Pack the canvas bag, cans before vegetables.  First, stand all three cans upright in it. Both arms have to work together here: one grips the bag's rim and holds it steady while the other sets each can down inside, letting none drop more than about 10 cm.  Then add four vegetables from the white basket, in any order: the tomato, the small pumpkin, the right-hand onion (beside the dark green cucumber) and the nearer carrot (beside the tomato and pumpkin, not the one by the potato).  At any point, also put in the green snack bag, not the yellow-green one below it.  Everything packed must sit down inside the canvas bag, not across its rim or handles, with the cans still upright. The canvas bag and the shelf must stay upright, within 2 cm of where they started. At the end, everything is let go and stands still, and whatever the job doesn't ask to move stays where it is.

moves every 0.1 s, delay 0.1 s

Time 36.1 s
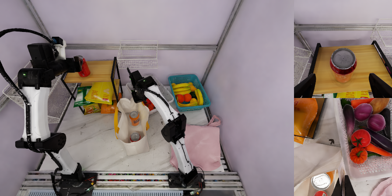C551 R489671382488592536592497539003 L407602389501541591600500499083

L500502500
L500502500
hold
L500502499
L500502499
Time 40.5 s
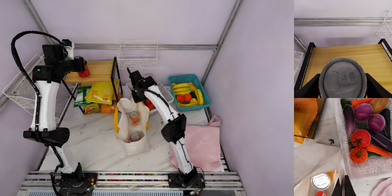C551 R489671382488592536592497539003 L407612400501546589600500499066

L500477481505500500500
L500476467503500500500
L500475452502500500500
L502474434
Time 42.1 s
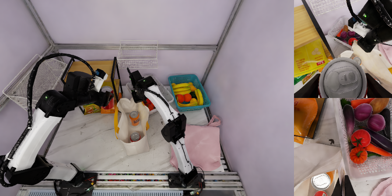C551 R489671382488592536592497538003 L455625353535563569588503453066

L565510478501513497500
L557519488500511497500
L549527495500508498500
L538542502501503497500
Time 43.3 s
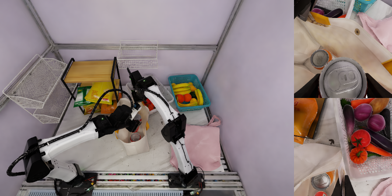C551 R489671382488592537592497538003 L486673346546570555575502434066

L509518514505498494500
L508516513504499495500
L507514512504499495500
L506504511505499494500
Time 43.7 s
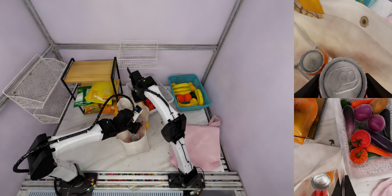C551 R489671382488592537592497538003 L488682348546569556576502435066

L506496509505499494500
L505489507505499494500
L504488506504499495500
L503490505504499496500
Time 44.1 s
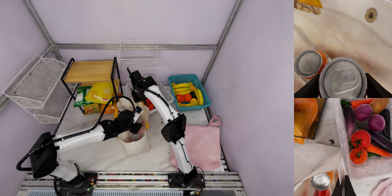C551 R489671382488592537592497538003 L488685349547568557576501435066

L503491505504499496500
L502492505503499496500
L501494503502499497500
L499496502
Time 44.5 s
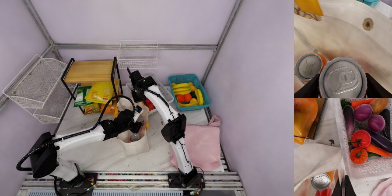C551 R489671382488592537592497538003 L489683350549565558576501435066

L499498500
L499498500
L499498500
L499498500
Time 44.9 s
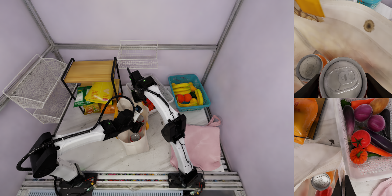C551 R489671382488592537592497538003 L489683350549564559576501436066

L499497500
L499498500
L499498500
L499498500
L500498499
L500498499
L500498499501500500514
L500499500501500500510
L499501499500500501505
L497514497497500505500
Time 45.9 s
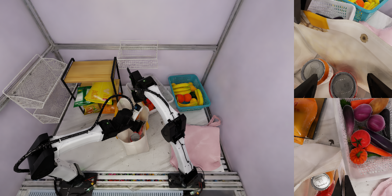C551 R489671383488592537592496538003 L490678351552559562577499436077

L497521496495500506500
L497520496495501506500
L497520496495501506500
L497517496496501505500
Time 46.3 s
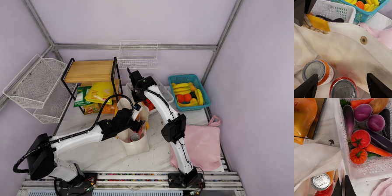C551 R489672383488592537592496538003 L490679351551560562577500436076

L498511497497501504500
L498492497
L498475496
L499449496
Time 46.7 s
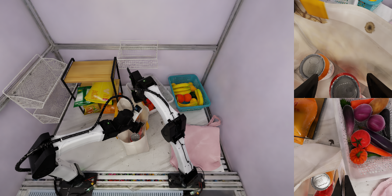C551 R489672383488592537592496538003 L488682350548565559577501436076

L499425496502501497500
L492418494502500497500
L484423491
L470444490505500505500
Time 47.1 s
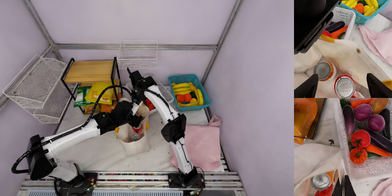C551 R489672383488592537592496538003 L489663351549563560577501437076

L461462491509499511500
L442480494516498519494
L428484500522497524494
L416490503527496528491
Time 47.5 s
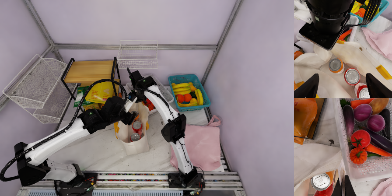C551 R489672383488592537592496538003 L478652348543562566577514437072

L413491506530495530494
L415490508532496530492
L418485510534497529495
L420484512535497529493
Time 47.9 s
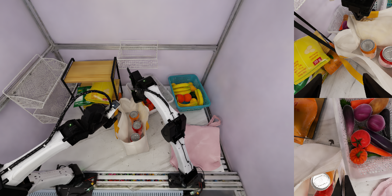C551 R489672383488592537592496538003 L450654348523554581569549448062

L424485513536498530495
L430493517533498533495
L438499520530499535500
L448506524526500537500
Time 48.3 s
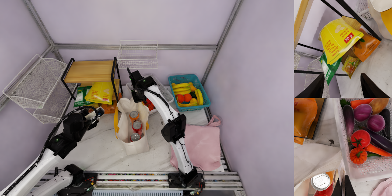C551 R489672383488592537592496538003 L421660351501535594552580470055

L454511526525501539500
L463508526524501537500
L469502525524502534500
L481483519524503526500
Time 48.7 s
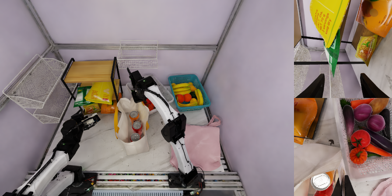C551 R489672383488592537592496538003 L402677358485526595520595477055

L488469514524504520500
L498454509524505512500
L502459505520504507500
L504470501514503504500
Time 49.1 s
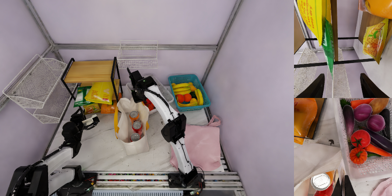C551 R489672383488592537592496538003 L397679362483513598502599487055

L504479500510503502500
L503485499507503501500
L503488499506502501500
L502490499505502500500
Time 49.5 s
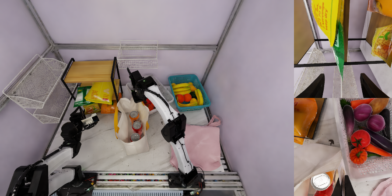C551 R489672383488592537592496538003 L398675363484506598500600493055

L501492499504501500500
L501494500
L500497499
hold
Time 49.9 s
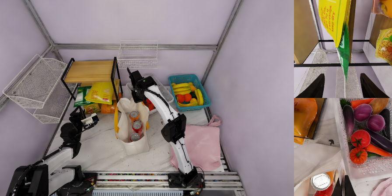C551 R489672383488592537592496538003 L398673363485503599499600497055

hold
hold
hold
hold
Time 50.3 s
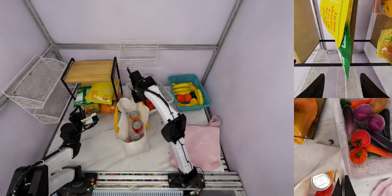C551 R489671383488592537592496538003 L398672362485502599499600498055

hold
L498504509
L497507518
L495506527
L496494530
L496481530507500500500
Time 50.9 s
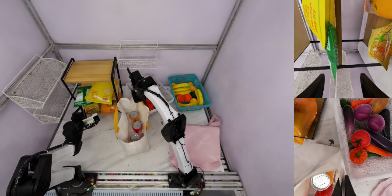C551 R489672383488592537592496538003 L397679367485509598500600491055

L498479524508501501500
L498484520506501500500
L499487517504501500500
L499488517504501500500
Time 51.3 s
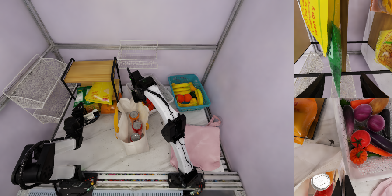C551 R489671383488592537592496538003 L396677373485506599500600494055

L499489516504500500500
L499492515
L499492515
L498490514503500500500
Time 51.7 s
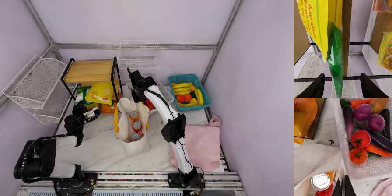C551 R489671383488592537592496538003 L396677376485505599500600495055

L499490511503500500500
L499491508
L499493507
L500493507
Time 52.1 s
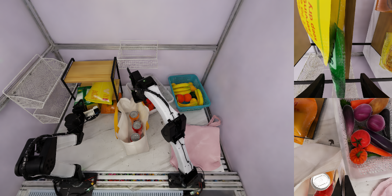C551 R489671383488592537592496538003 L396676378485504599500600495055

L500493507
L500493507
L500494505
L500496503
L500498501
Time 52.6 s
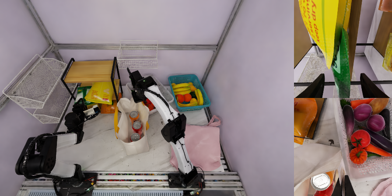C551 R489671383488592537592496538003 L396675379485503599500600497055

hold
hold
hold
R500500500500500499521 L500500500500500500460
R500500500500500499521 L500500500500500500460
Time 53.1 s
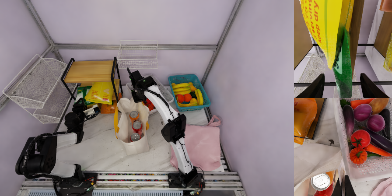C551 R489671382488592537592497538007 L396674379485503599500600497045

R501502500499500499514 L500500500500500500465
R503513500497500497500 L500501500500500500482
R502521500495500496500 L500500500500500500486
R501521500495500496500 L500499500500500500487
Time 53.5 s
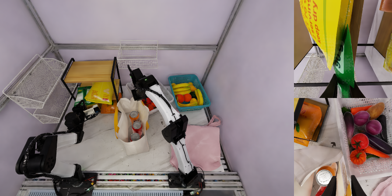C551 R488666382485590540592498538023 L396674379485503599500600497014

R501520500496500496500 L500499499500500500487
R500519501496500497500
R500516502497500497500
R500504501499500499500 L502497488
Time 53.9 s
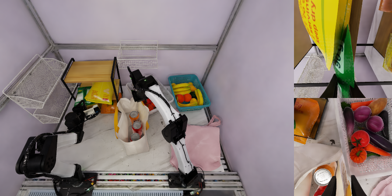C551 R489669382487592537592497538023 L396675379485503599500600497014

R501494499501500500500 L504495476
R502480495504500502500 L506495460
R504470492506500503500 L508497450
R506464491507500504506 L509502447
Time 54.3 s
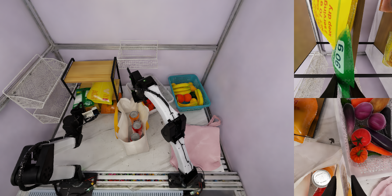C551 R489671382488593536592497538023 L396672372485501599500600499014

R510458490508501505506 L508508447
R516457493506498506508 L509511453496500500490
R522462495503495507506 L508513458494499499490
R534472503499490509511 L509508468485500494490
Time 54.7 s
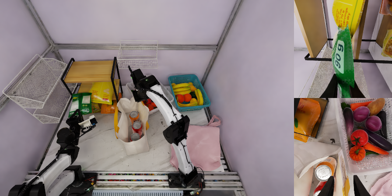C551 R491665380486591538592498539032 L399666355487494599499600506014

R543478508497485510509 L510504475476501490490
R548481510499481511513 L510497485468502486490
R545482508501477511510 L510491490464502483490
R532488505502475510513 L514499491461502482490
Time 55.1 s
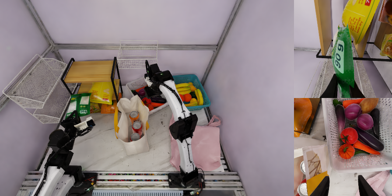C551 R508665386477592531589507545048 L403654347490504599507600497014

R521495503502474508509 L519505489459503481490
R507508501499480506511 L532505485467502474490
R496521502495485503507 L541499481475499468490
R485540502490490502511 L552498479484494462490
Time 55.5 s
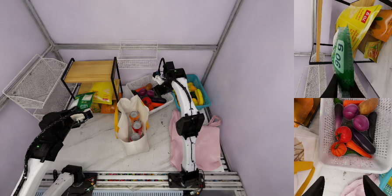C551 R519666389467591526579512560063 L411646346500534594526591467014

R481552503486494500508 L553495480488487459490
R478553503487496500511 L551489483492481457490
R476551502488497501508 L547485488494477456490
R480537502492498501508 L545482491495474455490
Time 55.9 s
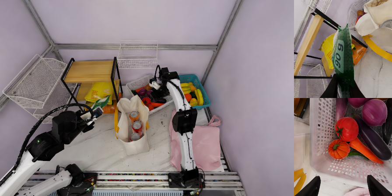C551 R515684391468594510576519562077 L435642339519543588557568455013

R484526503495500502500 L545478492497474455490
R488512502497501503500 L545476492499474454490
R491503501499501503500 L545475493499475454490
R492498499499501503500 L535482496498475461490
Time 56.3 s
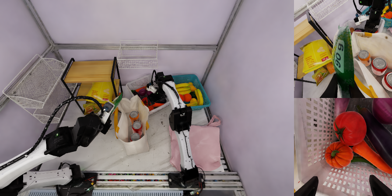C551 R512694392469595504576521562082 L459637334524540588588530462013

R492496498500500503500 L528489500497476468490
R493497498499500503500 L516501501490475483490
R493497497499500503500 L507510501484476496490
R494497497 L501519500478477506490
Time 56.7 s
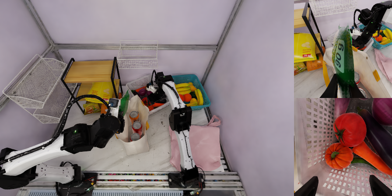C551 R511694392469595505576522562082 L471634335521542589597502477013

R496497498 L494531497474479513490
R498498498 L489543494470480513490
R500498499 L487549492468481511490
L481558495464483507490
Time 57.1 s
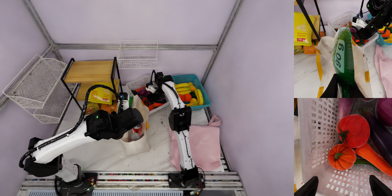C551 R510694392467594504575524562082 L478639336506562578600497495013

L480562497461485503490
L478565497459488501490
L482563497458490500490
L488559494464495504490
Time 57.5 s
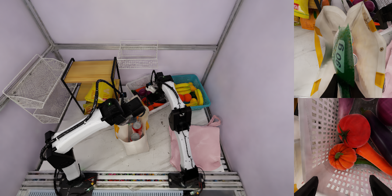C551 R510694392467594504575524561082 L475655340498586551599494514013

L491556491470499508490
L494551489475502511490
L492548490478503513490
L488543491482503515490
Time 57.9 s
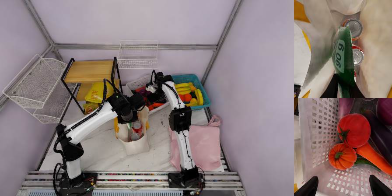C551 R510693392467594504575524561082 L476670342497596527598498521013

L486537491485503515490
L487531489489504513490
L487529490490504512490
L485524490492503511490
